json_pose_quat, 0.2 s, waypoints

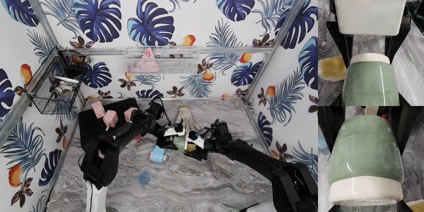R 306 -94 123, 23 80 -56, 97 -26 2, 63. L 317 -35 157, -21 -76 -62, -97 25 2, 56. Camera -96 56 872, 67 -1 -74, -2 -100 0
{"right": {"position": [0.306, -0.094, 0.123], "rotation": [0.278, -0.698, -0.541, -0.378], "gripper": 0.063}, "left": {"position": [0.317, -0.035, 0.157], "rotation": [0.352, 0.554, -0.707, 0.262], "gripper": 0.056}}

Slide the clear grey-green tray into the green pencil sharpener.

{"right": {"position": [0.304, -0.094, 0.118], "rotation": [0.280, -0.702, -0.539, -0.370], "gripper": 0.081}, "left": {"position": [0.318, -0.035, 0.157], "rotation": [0.353, 0.553, -0.707, 0.262], "gripper": 0.015}}
